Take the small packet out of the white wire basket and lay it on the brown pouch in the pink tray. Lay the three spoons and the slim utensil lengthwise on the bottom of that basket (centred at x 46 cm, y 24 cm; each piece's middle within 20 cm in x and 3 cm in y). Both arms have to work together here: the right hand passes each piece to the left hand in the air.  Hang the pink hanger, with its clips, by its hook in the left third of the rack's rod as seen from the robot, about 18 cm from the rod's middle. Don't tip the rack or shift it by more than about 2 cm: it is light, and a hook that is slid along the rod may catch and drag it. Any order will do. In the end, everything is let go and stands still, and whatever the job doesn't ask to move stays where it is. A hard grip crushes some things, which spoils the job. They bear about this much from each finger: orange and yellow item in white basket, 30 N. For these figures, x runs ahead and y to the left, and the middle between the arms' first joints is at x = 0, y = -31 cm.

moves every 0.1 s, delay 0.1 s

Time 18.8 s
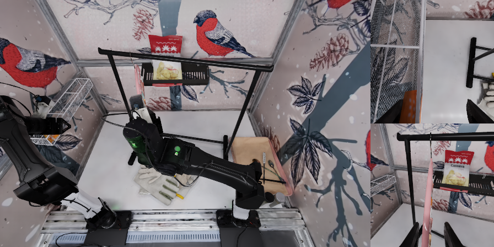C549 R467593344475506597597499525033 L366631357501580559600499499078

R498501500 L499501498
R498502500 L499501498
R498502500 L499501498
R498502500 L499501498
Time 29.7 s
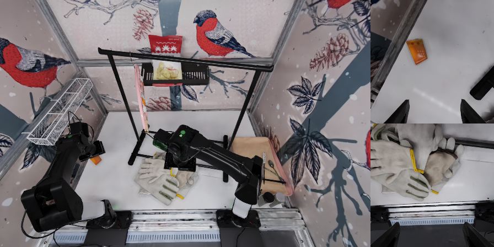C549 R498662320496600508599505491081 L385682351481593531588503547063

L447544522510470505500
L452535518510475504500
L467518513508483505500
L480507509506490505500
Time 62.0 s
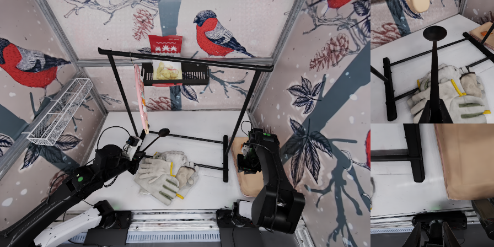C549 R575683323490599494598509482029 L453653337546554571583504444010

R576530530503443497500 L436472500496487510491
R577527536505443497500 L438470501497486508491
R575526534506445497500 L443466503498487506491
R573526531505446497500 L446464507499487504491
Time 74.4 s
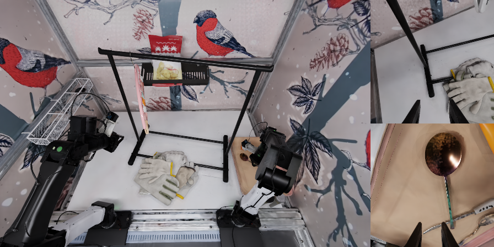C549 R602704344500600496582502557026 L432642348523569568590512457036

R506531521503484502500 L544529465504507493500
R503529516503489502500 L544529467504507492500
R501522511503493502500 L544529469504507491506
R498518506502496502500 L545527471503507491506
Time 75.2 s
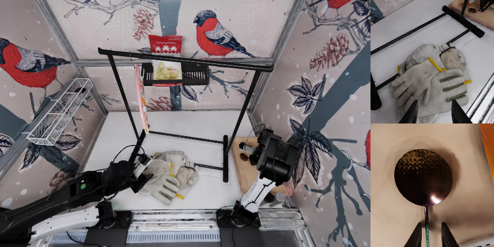C549 R606715351502600500572499569026 L465666317553566553566506425041

R495508498498498504500 L538515474503502489500
R495508497498498504500 L531511479503500489500
R495506497498499503482 L518501493502496489500
R495505498499499503482 L509495502502494491500
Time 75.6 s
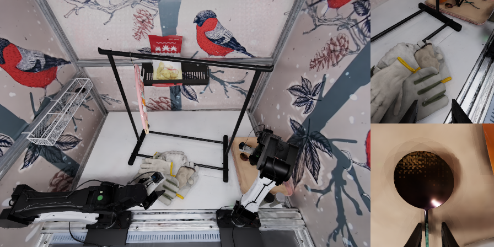C549 R605716351501600500571500570022 L477676304561565546557505418041

R497505499499500502490 L504492508502493492500
R498505498 L501494508502494495500
R498504498 L499497507501495497500
R498505498 L499498506501496498500
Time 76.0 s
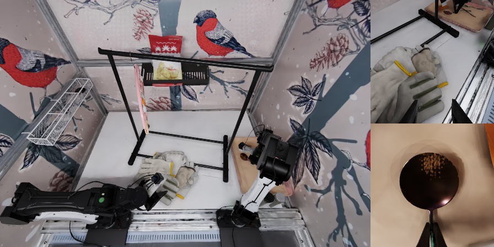C549 R605716351500600500571500570007 L479674304563561548559502420041

R498505498499500501493 L499499504501497498500
R498504498499500501493 L499500503
R498505498499500501495 L499501502
R498505498499500501495
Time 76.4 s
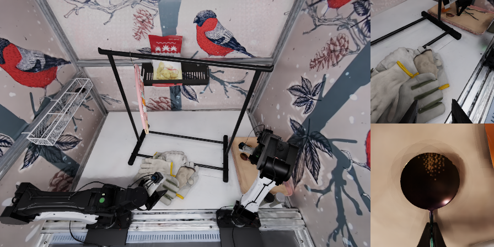C549 R605716351500600500571500570005 L479674305563559550561502421041

R498504498499500501495
R498504498
R498504498
R498505498
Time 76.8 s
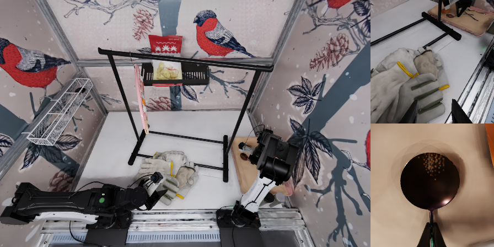C549 R605716351500600500571500571005 L479674305563559550562501421041

R498505498
R498504498
R498504498
R498504498
R498505498
R498497497
R498490496
R498479493
R496468489
R495454483500501500495
R496442481502502499495
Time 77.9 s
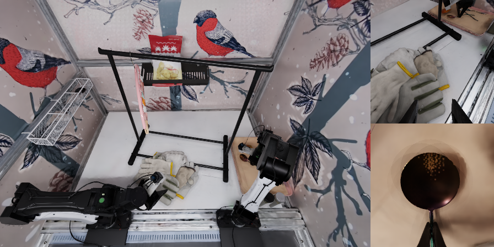C549 R603715349497600496571505571005 L479674305563559550562501421041

R493434475503509498495
R489433468502515498495
R479435460501526498495
R472437455501535498495
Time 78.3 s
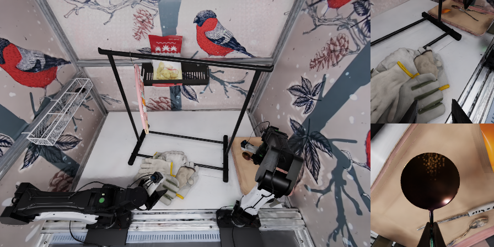C549 R601700343498600499574502568005 L479674305563559550562501421041

R460443454501542499495
R451450453500545500495
R440461456498546502495
R437468459497548503495
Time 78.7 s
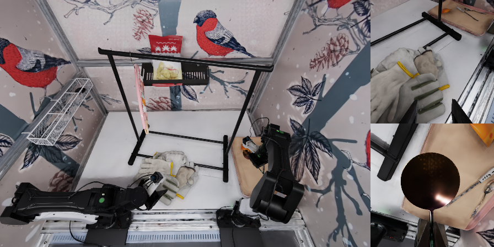C549 R588681332501600505593498537005 L479674305563559550562501421041

R434477466495548504495
R434483471493549504495
R433491480491550504495
R434495489491550502495
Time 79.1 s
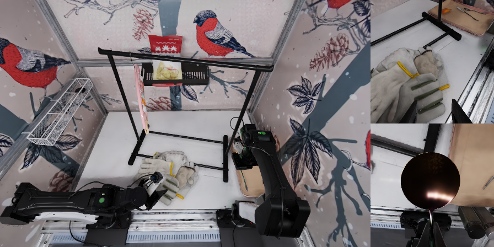C549 R565675323497600499600503503005 L479674305563559550562501421041

R434500500491550500495
R434503508493549499495
R433505513496548498495
R431506518500546498495
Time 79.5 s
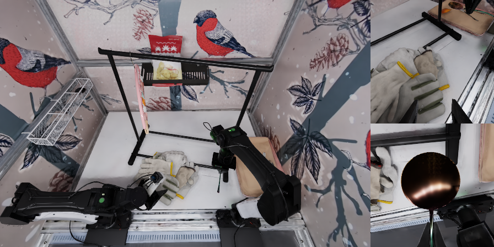C549 R542678322496599484595499467005 L479674305563559550562501421041

R429504518503544499495 L501500500
R429502517506542500495 L502501501
R438498513507537502495 L511507508
R447494511507533503495 L521513514
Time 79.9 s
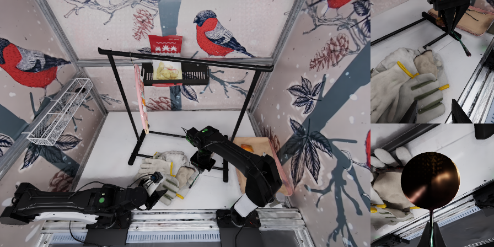C549 R519683324494598483578494438005 L479674306563559550562501421041

R468492511506525502495 L531517520
R483490510506517502495 L537518521500503499500
R494490509505511501495 L538511520501504497500
R498489508505507501495 L537502519501504494500
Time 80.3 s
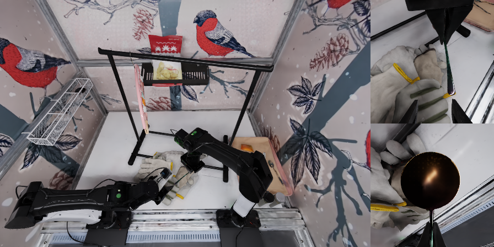C549 R509684325491599486564495423005 L486683313558564551564503423041

R499489507505504501495 L533495515502504493500
R499489506505503501495 L529489513503503493500
R500491505505502501495 L523484507503503493500
R501493503504501501495 L518483504503502493500
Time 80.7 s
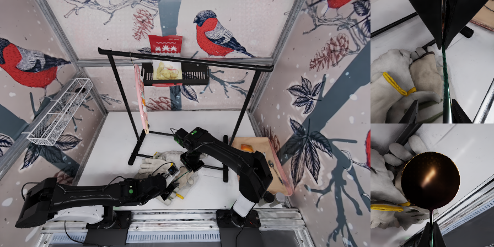C549 R508683326489599488561497421005 L492687317559564549563503422041

R501494502503500500495 L514484503502502494483
R501495502 L511487503502501496483
R501497502 L510489502501501497492
R502500500 L509489502501501497500
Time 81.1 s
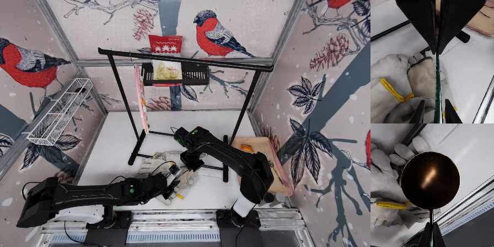C549 R508682327488599490560499420005 L494686317561562549562501421025

R502500499 L508491502501501497500
L505495501
L502499500501500500475
L501500500500500500475
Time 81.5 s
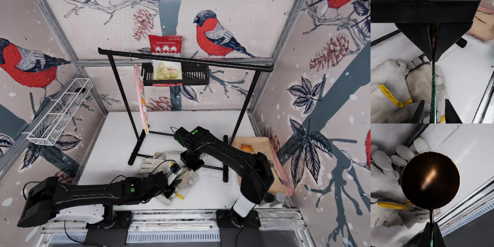C549 R508681327489599491560500420005 L496683318563560549561500421017

L500499500500500500492
L500499499500500500495
L500499500500500500495
L500499500500500500495
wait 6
R500500500500500500525
R501500500500500500525
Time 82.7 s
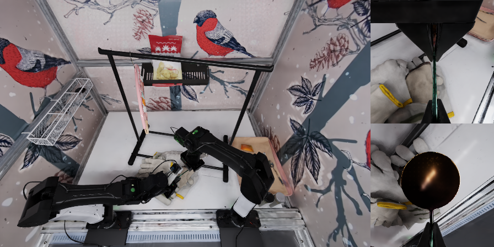C549 R508681327489599491560499420008 L496683318563560549561501421006

R502496501500500500519
R504492503
R513483505
R521476508501498501500
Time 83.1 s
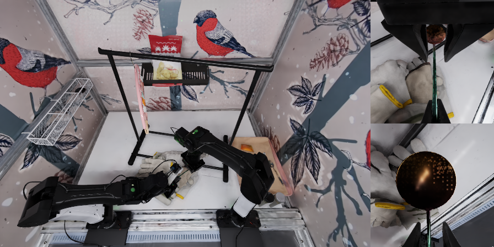C549 R509681326490599490561498420029 L496683318563559550561500421006

R540477505501493500500 L490498498
R555482501501489499500 L480495496
R570493493501484498500 L465485504499497501495
R578504487501481496500 L453480514497495502495
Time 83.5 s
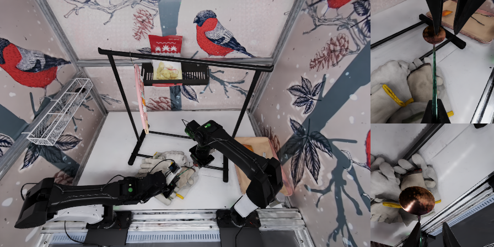C549 R521673329488599492563501422029 L494680318565558550561500421006

R581511486501478495500 L441477524496493505495
R580513488503476495500 L436473526495493507495
R578516492504474494500 L433467520496493508495
R577517494504472493500 L431467514496494508495
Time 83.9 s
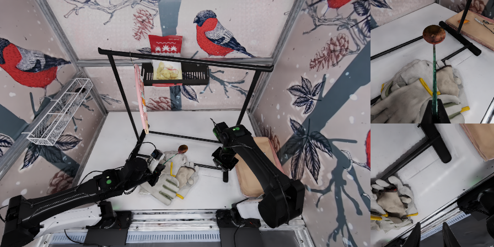C549 R548675324492599493571501430029 L476667329558557558571499430006

R576519501502469492500 L428472506496493510495
R577520507500467491500 L428475502496492511495
R577521516497465491500 L430474498496491511495
R577523522494464491500 L431472497496489510495
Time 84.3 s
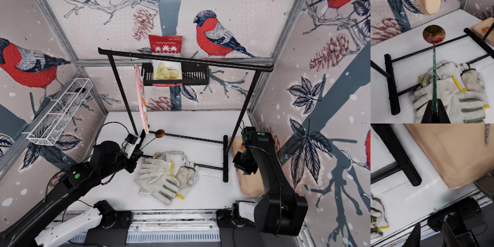C549 R573679322500600493583496444029 L451652337544558568583504444006

R577526528492464492500 L434469495497488508495
R579524534493464493500 L438467493498488506495
R581523538495465493500 L443464491500488504495
R581525538495466494500 L448463492501488502495
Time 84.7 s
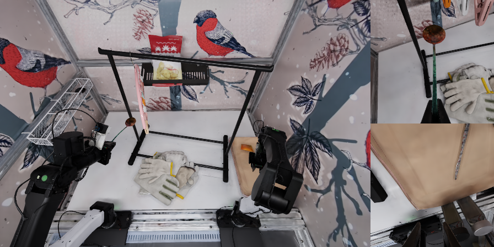C549 R596687327507598483595488471029 L424636339522557579593511466006

R579526534495467494500 L451464493502489501495
R578526531494468494500 L452463493503490500495
R569523524495472494500 L451465492504491500495
R561519520495475495500 L450466492504492501495
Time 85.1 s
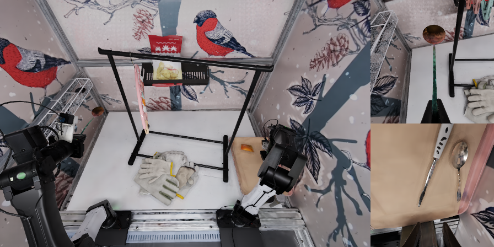C549 R616695335515597480599484496029 L404622338500553585598516489006

R540513513497483496500 L447476491501493500495
R524507509499489497500 L443483490499494500495
R512505505500493498500 L441497486495496498495
R508504504500496499500 L441506484492497496495
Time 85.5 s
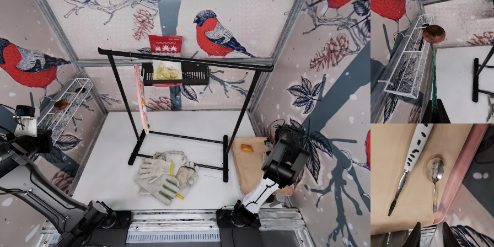C549 R629699339522595479597481516029 L377609333478551583597522513006

R507505504 L453514484492499495495
R507505503 L462519485492501494495
R506504503 L487513491496503495495
R505504502 L502505497499504496495
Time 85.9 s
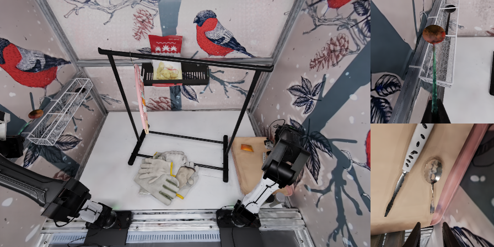C549 R630699339523595480596480519029 L356613329473559576596520519006

R503502501 L511502502501505496495
L510501503502504496495
L508502503502503496495
L507503503503503495495
